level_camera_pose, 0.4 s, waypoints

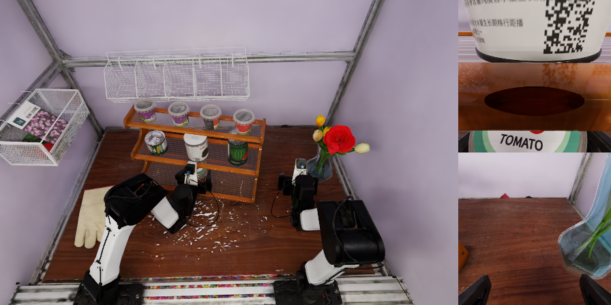R 255 766 532, 14 34 93, 99 -7 -13, 92. L -129 788 572, 17 6 98, 99 0 -17, 92. Camera 871, 0 76 65, 100 0 0
R564692383514534593599493487092 L468697393517506598599500483092

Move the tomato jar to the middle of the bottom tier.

R564691383 L466697383517507598598501483092
